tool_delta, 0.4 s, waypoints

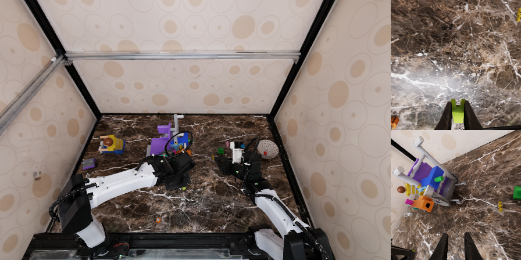R 111 725 422, -62 39 68, 73 61 31, 22. L -54 766 333, 19 95 27, 94 -25 22, 15. Camera 888, 1 77 64, 100 -1 0

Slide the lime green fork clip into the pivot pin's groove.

R454403511561486513499 L576517448479521453494
